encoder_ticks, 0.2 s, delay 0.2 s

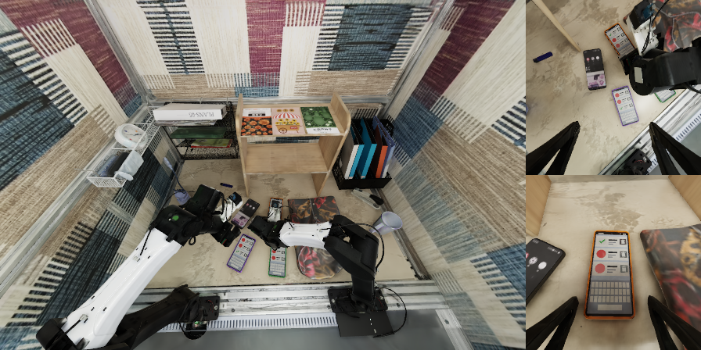R joints 58 114 66 -20 44 57, 319 -28 32, 72 -16 -68, -18 -98 4, 90. L joints -30 67 69 -65 7 14, 227 154 211, 31 -33 -89, -71 -71 1, 90. Camera -24 37 799, 63 -2 -78, -5 -100 -1
2704,3341,2799,1815,2552,2701,90,1711,2811,2834,1310,2124,2203,90

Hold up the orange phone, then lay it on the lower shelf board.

2705,3366,2782,1876,2560,2710,90,1711,2811,2834,1310,2124,2203,90
